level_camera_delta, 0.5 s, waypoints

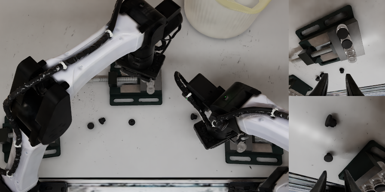R 170 824 180, 4 100 -2, 89 -2 45, 28. L -18 771 325, -5 100 -5, 92 3 -38, 28. Camera 878, -1 94 33, 100 1 0

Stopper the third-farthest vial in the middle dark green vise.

R486512498503496503501 L440490450506508495501
